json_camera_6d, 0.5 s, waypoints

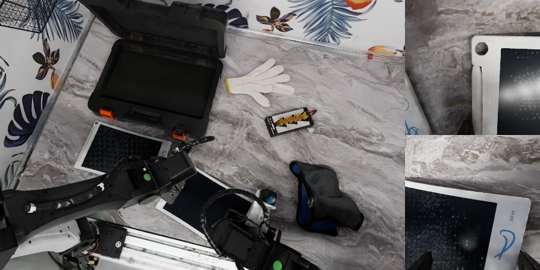R 100 220 668, -7 -12 99, 90 41 12, 80. L -94 132 736, 10 14 98, 84 52 -16, 0. Camera 752, 0 -33 -94
{"right": {"position": [0.100, 0.220, 0.668], "rotation": [0.423, -0.903, -0.079, 0.903, 0.412, 0.119], "gripper": 0.080}, "left": {"position": [-0.094, 0.132, 0.736], "rotation": [0.537, -0.841, 0.063, 0.837, 0.523, -0.161], "gripper": 0.000}}

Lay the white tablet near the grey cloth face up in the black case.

{"right": {"position": [0.075, 0.204, 0.652], "rotation": [0.474, -0.842, -0.257, 0.880, 0.442, 0.173], "gripper": 0.080}, "left": {"position": [-0.091, 0.158, 0.742], "rotation": [0.566, -0.812, 0.142, 0.818, 0.533, -0.215], "gripper": 0.000}}
